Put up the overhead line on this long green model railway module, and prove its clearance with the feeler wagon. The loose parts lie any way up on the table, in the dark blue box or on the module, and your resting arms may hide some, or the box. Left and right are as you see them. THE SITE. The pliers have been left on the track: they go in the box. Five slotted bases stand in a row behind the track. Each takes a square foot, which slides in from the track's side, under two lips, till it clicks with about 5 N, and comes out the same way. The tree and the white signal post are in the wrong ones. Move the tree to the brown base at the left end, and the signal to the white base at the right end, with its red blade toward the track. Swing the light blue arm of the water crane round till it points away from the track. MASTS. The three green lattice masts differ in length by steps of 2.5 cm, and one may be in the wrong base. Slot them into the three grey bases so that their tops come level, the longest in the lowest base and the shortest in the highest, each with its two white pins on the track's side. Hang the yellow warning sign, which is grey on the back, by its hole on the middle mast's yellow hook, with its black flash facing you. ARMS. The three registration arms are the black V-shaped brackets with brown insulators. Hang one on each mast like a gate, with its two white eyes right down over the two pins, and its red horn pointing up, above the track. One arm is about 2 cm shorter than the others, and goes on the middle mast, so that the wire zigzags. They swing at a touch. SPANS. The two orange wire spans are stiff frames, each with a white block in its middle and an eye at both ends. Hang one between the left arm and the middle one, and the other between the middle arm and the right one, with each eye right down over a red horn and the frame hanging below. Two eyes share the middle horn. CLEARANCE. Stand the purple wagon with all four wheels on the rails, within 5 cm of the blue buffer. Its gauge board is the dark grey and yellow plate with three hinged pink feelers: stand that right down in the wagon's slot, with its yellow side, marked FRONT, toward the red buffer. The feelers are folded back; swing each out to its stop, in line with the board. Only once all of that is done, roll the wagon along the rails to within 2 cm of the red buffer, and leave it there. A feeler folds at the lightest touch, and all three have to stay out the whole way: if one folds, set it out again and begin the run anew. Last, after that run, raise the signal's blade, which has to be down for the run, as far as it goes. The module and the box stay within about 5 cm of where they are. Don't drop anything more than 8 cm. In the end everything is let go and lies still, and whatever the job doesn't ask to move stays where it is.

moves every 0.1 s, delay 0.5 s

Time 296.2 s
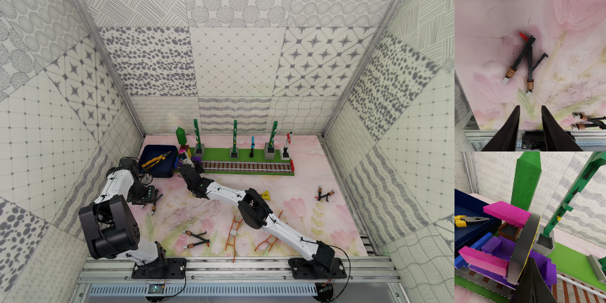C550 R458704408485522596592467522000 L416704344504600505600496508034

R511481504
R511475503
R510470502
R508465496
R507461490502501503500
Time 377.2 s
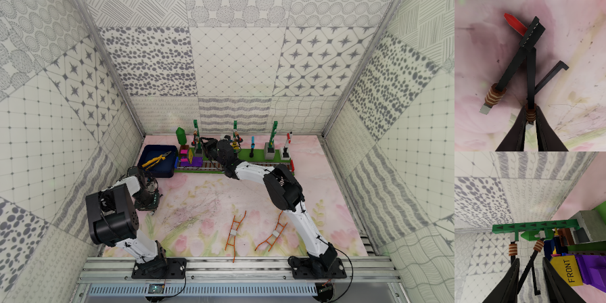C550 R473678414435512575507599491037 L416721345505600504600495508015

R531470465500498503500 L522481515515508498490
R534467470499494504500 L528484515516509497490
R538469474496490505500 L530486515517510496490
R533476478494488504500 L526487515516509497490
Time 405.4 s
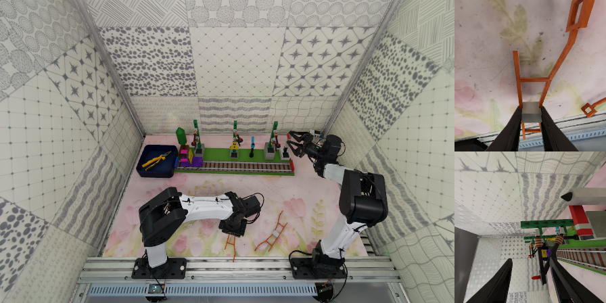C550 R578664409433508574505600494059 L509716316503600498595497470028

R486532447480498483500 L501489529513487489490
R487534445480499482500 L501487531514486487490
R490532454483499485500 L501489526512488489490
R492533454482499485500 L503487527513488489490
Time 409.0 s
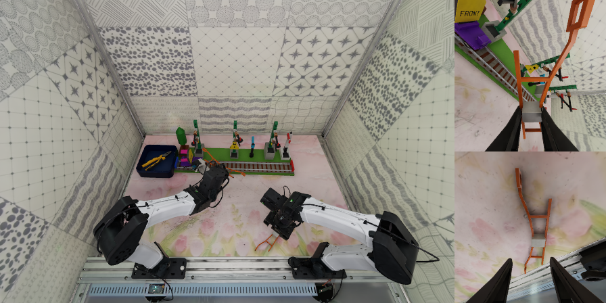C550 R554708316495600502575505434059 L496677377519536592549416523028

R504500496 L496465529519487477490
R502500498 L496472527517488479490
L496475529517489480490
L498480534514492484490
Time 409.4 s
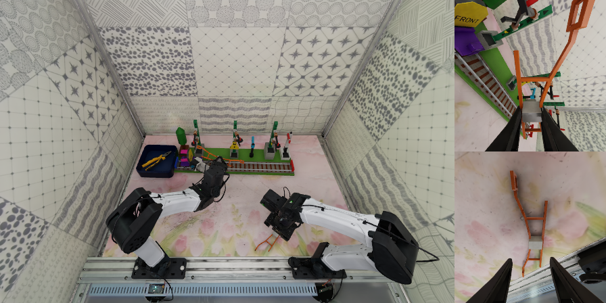C550 R556709316498600502575503434059 L493674385508522597531407519028

L499485535511495488490
L501489533509498491490
L504492528507500493490
L506494519506501494490
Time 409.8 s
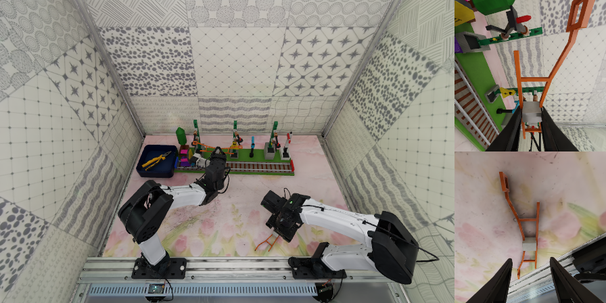C550 R558710314501600500575500434059 L492668393499510599515402510028

L509500512505503495490
L509504507505503496490
L509507506504503497490
L508506505504503497490
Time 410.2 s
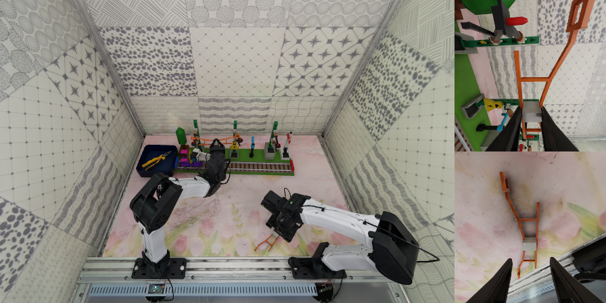C550 R558709314500600501575500434059 L490665402490503599505400503028

L508506504504503497490
L507507504504503497490
L507511504503503497490
L507513503503503498490
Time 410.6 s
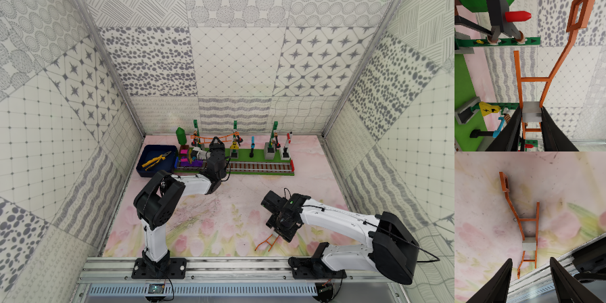C550 R558710314500600501575500434059 L489666406488501599502400502028

L507511503503503498490
L506509502503503498490
L506508502502503498490
L506507502502503499490
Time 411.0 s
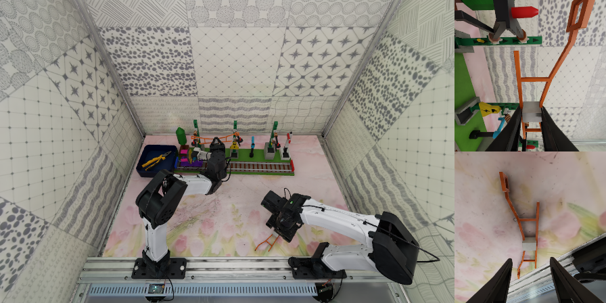C550 R558710314500600501575500434059 L489667406488500599501400500028

L506507502502503499490
L506507502502503499490
L505506502502503499490
L503503501
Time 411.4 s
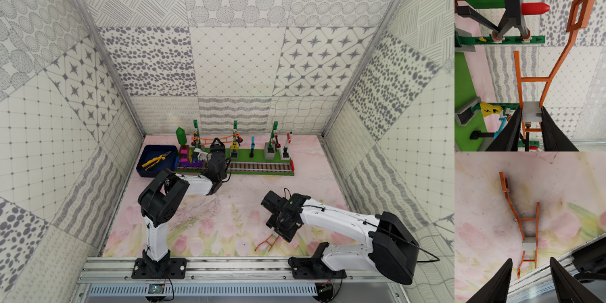C550 R558710314500600500575500434059 L490668407488500599501400500028

L502499500
L501497500
hold
hold
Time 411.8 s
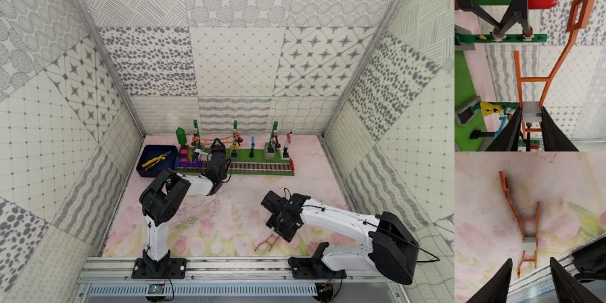C550 R558710314500600500575500434059 L490669407489499599500400499028

hold
hold
hold
L502500500499500503490
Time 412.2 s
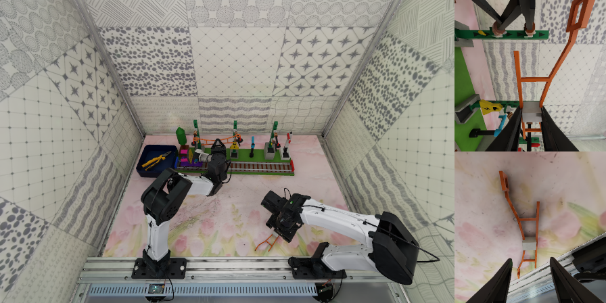C550 R557710314500600500575500434059 L491670407491498600499400498028

L505499499499500506490
L505499499499500506490
L507498499498500507490
L507498500497500509490
L505497501498499507490
L505496501499499505490
L505495500499499503490
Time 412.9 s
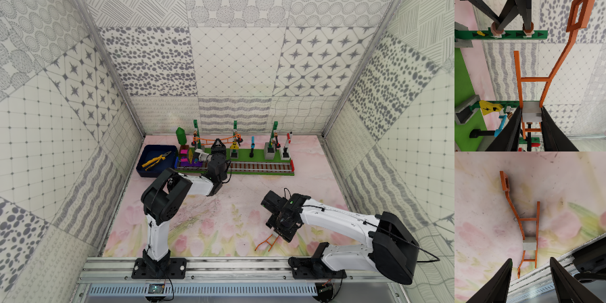C550 R557710314500600500575500434059 L491670407491497600501400498028

L505496500
L505496500
L505496500
L504496500
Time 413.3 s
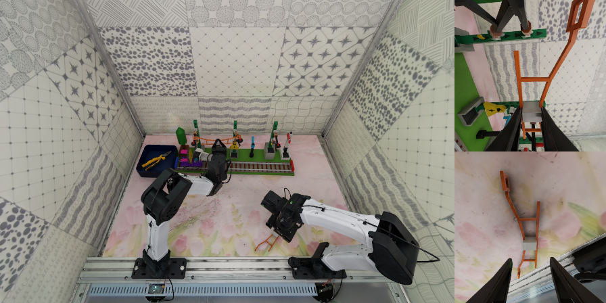C550 R557710314500600500575500434059 L491670407492499600507400499028

L502497500
L500498500
L499497500
L499496500
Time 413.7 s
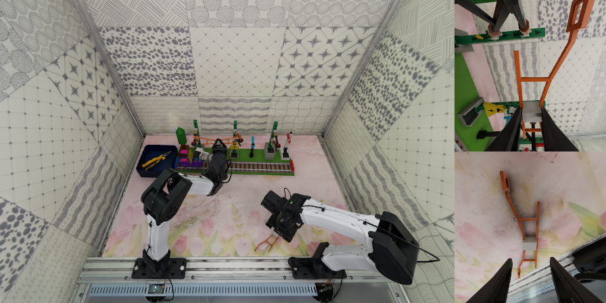C550 R557710314500600500575500434059 L492670407492499600508400500028

L500496500
L500496500
L500496500
L500497500
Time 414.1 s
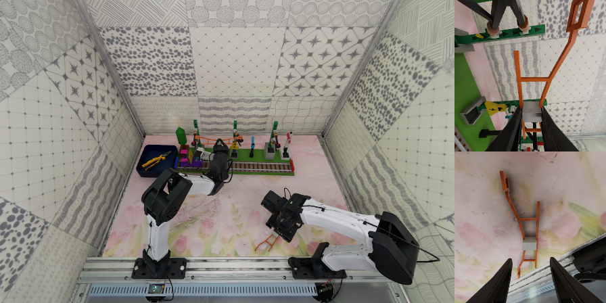C550 R557710314500600500575500434059 L493670407491500600510401501028

L500497500
L500497500
L500502500
L500507500
L500511500
L500516500
L500517499
L500516499
L499513498
L499513498
L496514499
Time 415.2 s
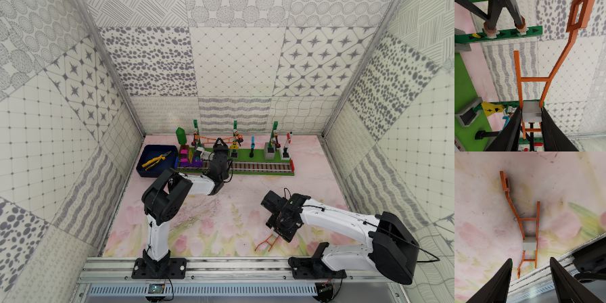C550 R557710314500600500575500434059 L493669407491498600509400499028

L493514499
L490514499
L490513499
L490510500
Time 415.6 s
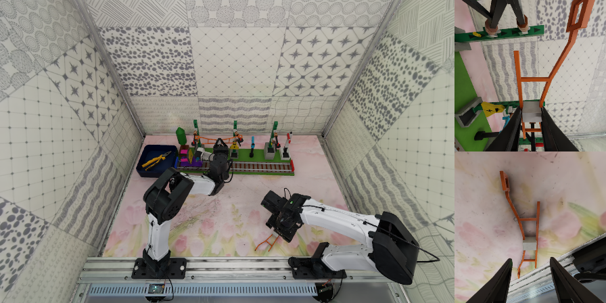C550 R557710314500600500575500434059 L493670408491497600508400498028

L489507501
L488505501
L488505500
L491503499
